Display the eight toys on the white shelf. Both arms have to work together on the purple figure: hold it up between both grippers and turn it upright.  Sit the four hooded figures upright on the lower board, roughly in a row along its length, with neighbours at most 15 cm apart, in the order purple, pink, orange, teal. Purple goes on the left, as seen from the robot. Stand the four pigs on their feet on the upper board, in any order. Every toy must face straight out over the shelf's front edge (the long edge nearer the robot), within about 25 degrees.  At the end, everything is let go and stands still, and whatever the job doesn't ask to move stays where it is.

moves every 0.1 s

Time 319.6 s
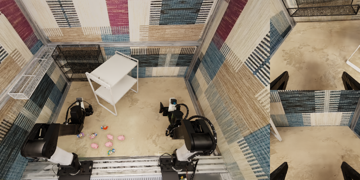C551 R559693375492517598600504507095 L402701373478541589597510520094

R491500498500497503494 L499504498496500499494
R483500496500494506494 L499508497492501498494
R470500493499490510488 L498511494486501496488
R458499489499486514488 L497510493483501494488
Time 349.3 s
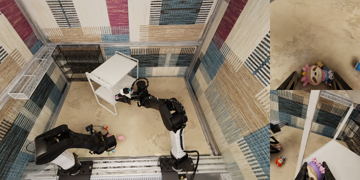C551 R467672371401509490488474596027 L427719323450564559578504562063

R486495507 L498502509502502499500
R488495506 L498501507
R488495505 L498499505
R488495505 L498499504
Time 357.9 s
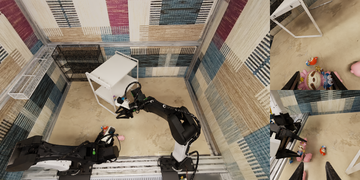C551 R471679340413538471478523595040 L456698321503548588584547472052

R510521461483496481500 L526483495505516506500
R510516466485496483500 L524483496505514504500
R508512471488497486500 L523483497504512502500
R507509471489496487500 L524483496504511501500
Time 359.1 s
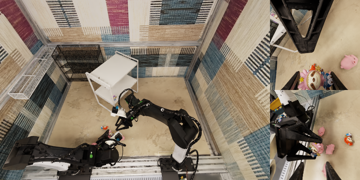C551 R471683323425551457480544588040 L463694318516545588563563456052

R502510487494499494500 L518486498501504492500
R503510489494499495500 L517487499500502492500
R504510491495500495500 L515488499500502492500
R504510491495500495500 L515489499500501492500
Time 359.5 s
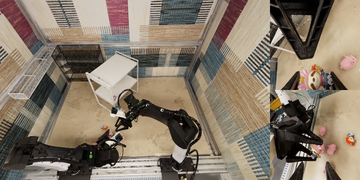C551 R471684322426551457480545587040 L464693317518545588563564455052

R504510491495500496500 L515489500500501492500
R504509491495499496500 L515489500500501491500
R504508491495499496500 L514490500500501492500
R503506494496499497500 L510492499499501494500
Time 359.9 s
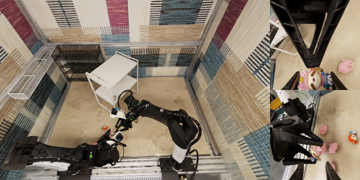C551 R472685321427552456481547586040 L466691318520543588566561455052

R502505496497500498500 L506496499499501497500
R502505498 L503499499
R501503499
L501502499
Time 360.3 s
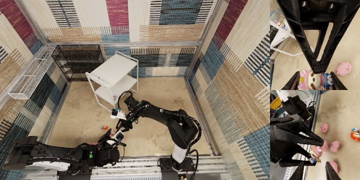C551 R472686320428552455482549585040 L467690317521543588567559455052

hold
hold
hold
hold
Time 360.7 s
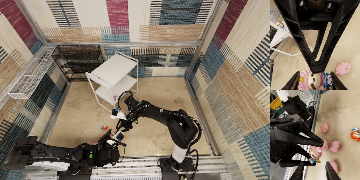C551 R472686320428552455482549585040 L468690317522544587567559454052

hold
R492503498499499500500
R486505496497499500500
R484506496
R483505497
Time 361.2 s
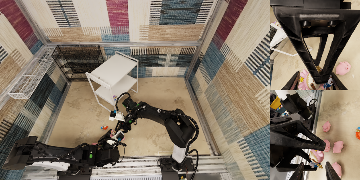C551 R470688318430552452483553583040 L468690317522544587567559454052

R484501500
R485500501
R486502500501501502500
R488504501
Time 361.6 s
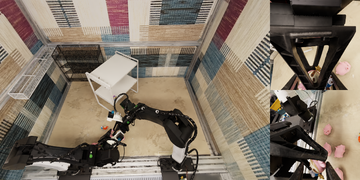C551 R467688316429551452482553583040 L468690317522544587567559454052

R489505500
R490506500
R491507500
R494507501
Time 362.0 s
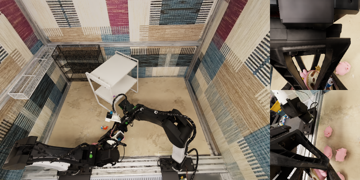C551 R465689316428550452482553583040 L468690317522544587567559454052

R496507502
R497506502502500500494
R497506502502500500494
R498506502501500500488
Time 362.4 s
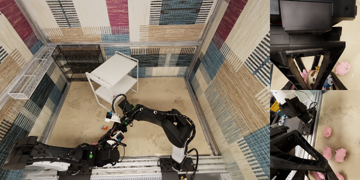C551 R464689316428551452482553583032 L468690317522544587566559454052

R498504501501500500488
R499502501501500500488
R499501500500500501488
R499501500500500500494
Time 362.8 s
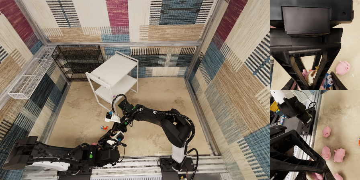C551 R464690316428551453482552583027 L468691317522544587566559454052

R500501500500500500494
R500501500500500500494
R500500500500500500504
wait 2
L500499500500500499515
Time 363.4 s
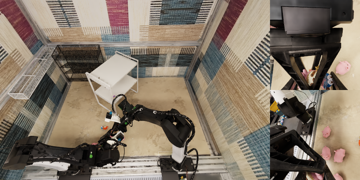C551 R464690316428551453482552583027 L468691317522544587566559454053

L500499500500500499515
L500499500500500499511
hold
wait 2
R503502507501501501500 L498497494
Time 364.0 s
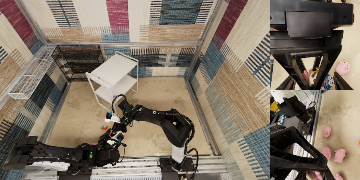C551 R464690316428551452482553583027 L468690317522544587566559454064

R506504514501502503500 L497495489
R509505523501503505500 L494491480
R511505529502504506500 L490489476
R512502535503504509500 L484492480498497506500
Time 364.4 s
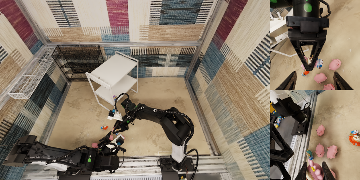C551 R466693323425551457485551585027 L470687310527545585566555449064

R511499536503503511500 L479497487495495511500
R509492538505503514500 L478507501491496517500
R506485540507502515500 L480516508487499520500
R503477541509502516500 L484521513483503522500
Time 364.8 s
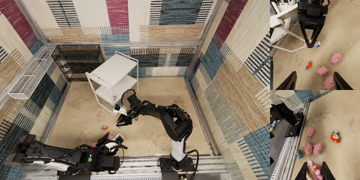C551 R470694335419545463487546588027 L466687310519554582563557448064

R501471543511501517500 L489521513480508522500
R500466545513501518500 L493518511479512520500
R500465545513501518500 L495517511478514519500
R504468544513501517500 L494519510477515518500
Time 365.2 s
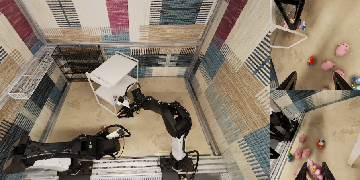C551 R472688348412538471485535592027 L462690317511571569551556435064

R508471544513501516500 L494520510476516517500
R512473543513502515500 L492526511476517517500
R515473543514502515500 L490530512475517516500
R516473541514501514500 L488531513475518515494
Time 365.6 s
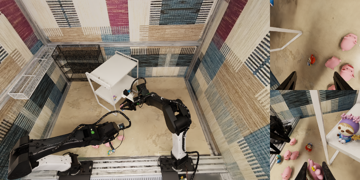C551 R476683362407530479486524596027 L458695325504585552538547420064

R517472541515501514500 L488528514475519513494
R515472536515500513500 L486525513475520512488
R513473531515500512500 L484523511475521511488
R507475525513499510500 L483522507476520509488
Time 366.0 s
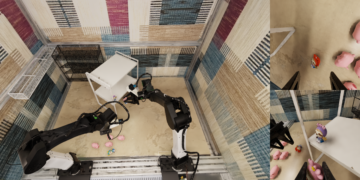C551 R481679373404523486488511599027 L453701334499594533523532408050

R503477520511498509500 L484520503478519507492
R500479517510498507500 L486518499480516505495
R499482513508499506500 L490517495483513504500
R498484511506499505500 L493517492486510502500
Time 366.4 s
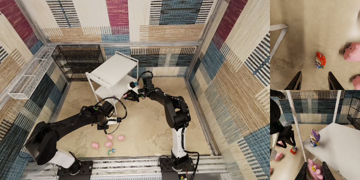C551 R481676376403519486487504599027 L448705338497598521512521403045

R498486510505499504500 L495517490488508501500
R498487509503499503500 L495515491489506501500
R498487509503500503500 L495515492490504501500
R498487508503500503500 L496515492491504501500
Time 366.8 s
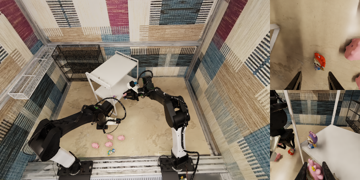C551 R480675378402518487487500599027 L446708338496599515505515401045

R498488508503500503500 L496514493491503500500
R499489508502500503500 L498512493492502499500
R500490508 L499510493493502499500
R501489507 L500508492494501499500
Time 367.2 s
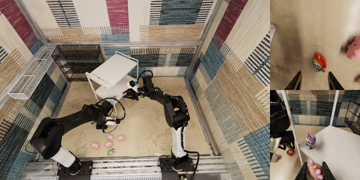C551 R479675379402517488487500599027 L446710339496599513504513401045

R501489506 L500507491494501499500
R501489505 L500507491494501500500
R500489505 L500507491494500500500
R500491504 L499506491494500500500
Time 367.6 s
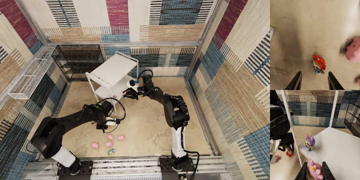C551 R479673380402516487487499599027 L446711338497599511503511401045

R500495502 L499504493496500500500
L498502495
L498501496
L498501497
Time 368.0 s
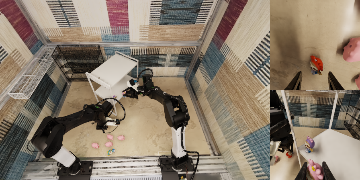C551 R479672380402515487486498599027 L446711337497600509503509400045

L498501498
L499501499
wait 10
R495498502 L498508501501501501500
R491497504 L496517502
R486497506 L496523503502502502500
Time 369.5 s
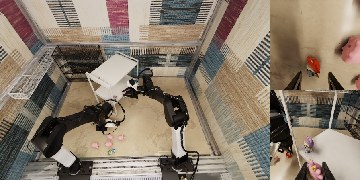C551 R479672381402515487487499599027 L445715336496600507502507400045

R485497507 L498522506503502501500
R485497505 L501516509504501500500
R484498503 L502510510504501500500
R484499503 L502507511504500500500
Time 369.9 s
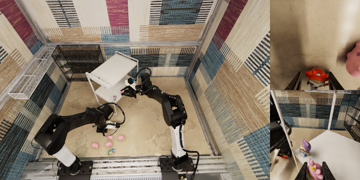C551 R475671382402514486486499599027 L445720336496600507501507400045

R485499504 L500506509503500500500
R487499504 L499505507
R488500504 L499504506
R488499504 L500502505
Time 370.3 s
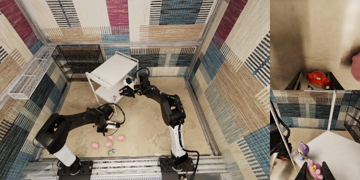C551 R473672383402515486486500599027 L445721336496600508501508400045

R486500504 L500502505
R488499503 L499501504
R490499502 L499501504502500501494
R493498502 L499501504502500501494
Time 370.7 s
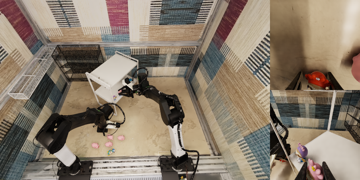C551 R471672383402515486486500599027 L445721337496600508501508400041

R494498503 L500501504502500500488
R494498502 L500501504502500500488
R494498502 L500501503501500500488
R495498501 L500501503501500500494
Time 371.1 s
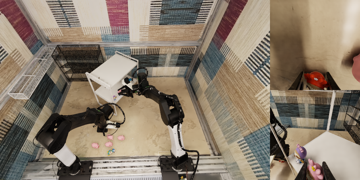C551 R470672383402515487487499599027 L445721337496600508501508400036

R497499501 L500501503501500500494
L500501503501500500494
L500501503501499500504
L500501503
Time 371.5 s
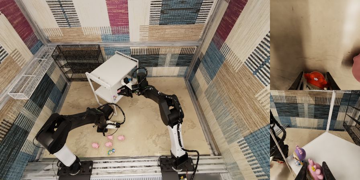C551 R469672384402515488487498599027 L445721337496600508501508400036

L500501503
L500501503
L500501503
L500501503
L500501502
L500501503
L500501503
L500501502
L500501502
L500501502
R500502500 L500501502
R500504500 L500501502
R500506500 L500501502
R500508500 L500501502
R500508499 L500501502
R501509499 L500501502
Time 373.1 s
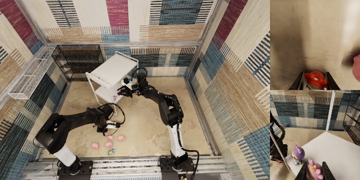C551 R469672384402515488487497599027 L445721337496600508501508400036

R501508498 L500501502
R501509498 L500501502
R501509498 L500501502
R501509498 L500501502
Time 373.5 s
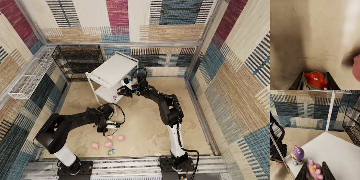C551 R469672384402515488487496599027 L445721337496600508501508400036

R501509497 L500501502
R501508497 L500501502
R501508497498500499514 L500501502
R501506498498500499507 L500501502
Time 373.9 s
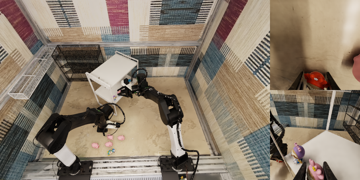C551 R469674384402515488487497599034 L445721337496600508501508400036

R501503499 L500501502
R500502499 L500501502
R500502499 L500501502
L500501502
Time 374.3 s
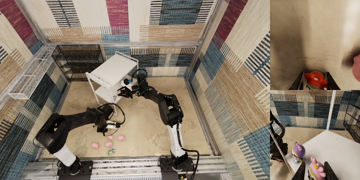C551 R469674384402515488487498599034 L445721337496600508501508400036

L500501502
R500499500 L500501502
R500498500 L500501502
R500498500500500500514 L500501502
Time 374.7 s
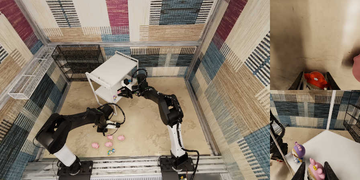C551 R469675384402515488487498599037 L445721337496600508501508400036

R500498500500500500514 L500501502
R500498500500500500508 L500501502
R500498500 L500501502
R500498500 L500501502
R500498500 L500501502
R500498500 L500501502
L500501502
L500501502
L500501502
R500498500 L500501502
R500498500 L500501502
R500498500 L500501502
R500498500 L500501502
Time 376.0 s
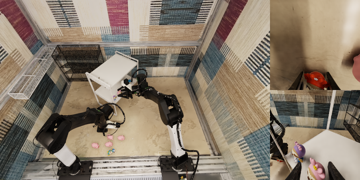C551 R469675384402515488487498599048 L445721337496600508501508400036

R500498500 L500501502
R500498500 L500501502
R500498500 L500501502
R500498500 L500501502
R500498500 L500501502
R512496502 L502489502
R524493503 L504477501500498500500
R536490503 L516474498498494499500
R546486504 L529473494495489498500
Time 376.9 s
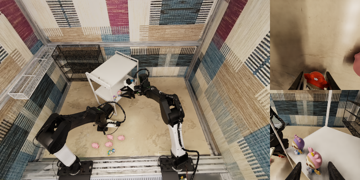C551 R476676386402517489489501599048 L446718338495599509503509400036

R544481500503498502500 L534477489493487497500
R541478492500500499500 L538487483489482497500
R539477485498502497500 L539494481486477497500
R527479483498502497500 L530495483488481497500
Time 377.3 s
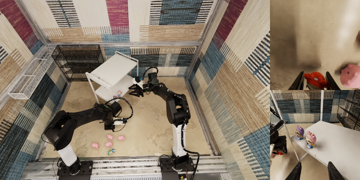C551 R490673388402520494494503600048 L458716338497600504516505401036

R523484478495506495500 L531493489488479496500
R523495474490510491500 L531490494488476495500
R527504472485515488500 L538489502488473494500
R529503475485518487500 L539490504488472493500
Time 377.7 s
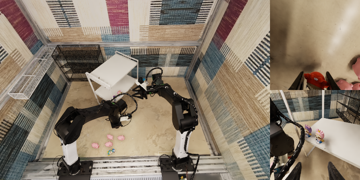C551 R496670379404527500503511599048 L468716342501600498537498407036

R533504477485520487500 L538491503486472493500
R535505477485521487500 L538491503486472494500
R536508476484521487500 L540492501485472494500
R536509474484522487500 L541492499485472494500
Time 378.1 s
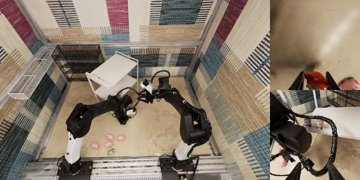C551 R507670372409540515525522594048 L479717348509599492559488420036

R535512473484522487500 L542491496484472494500
R535514472484522487500 L543488495484472494500
R534516472484523488500 L542485497485472493500
R534518471484524488500 L540482498485472493500
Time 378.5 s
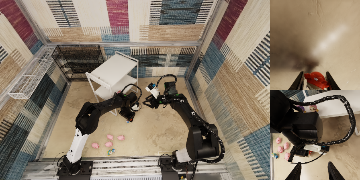C551 R516671364418551526545529585048 L490718352516598487575479437036

R534519470484524488500 L535481497486474493500
R533519471485523489500 L531482497486477494500
R525516480489518492500 L522485491488483496500
R522518482490516493500 L517492490489488496500
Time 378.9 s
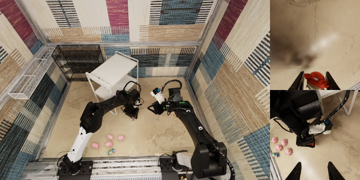C551 R525674355431563536566532568048 L499716356525596485586471459036

R520517484491515494500 L513498488490491497500
R519516483491514494500 L513500489491493497500
R517512486493512495500 L513500491493495496500
R514510489494510496500 L513496492495496496500
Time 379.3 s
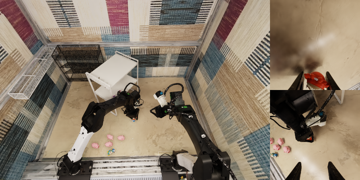C551 R530676350439569540575533557048 L500719355526595483589469466036

R513512490495508496500 L512494492496498496500
R512512491495507496500 L509494491496499497500
R511510491496507497500 L508496489495499497500
R510509492497506497500 L507498488495500498500
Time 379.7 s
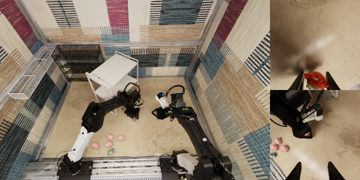C551 R532678348444572541579533551048 L501719357528595485589468467036

R509509491497506497500 L506499487494500498500
R508508493497505498500 L505500486494500499500
R506507495498504498500 L505499486494500499500
R504507497498502499500 L504497486494500499500
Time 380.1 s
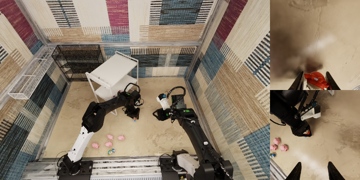C551 R534678346446573542582533547048 L501720357529595485589468467036

R503506498 L504496486494500499518
R503506499 L504496486494500499518
R502506499 L504496486494500499513
R502505499 L499499488495500501500
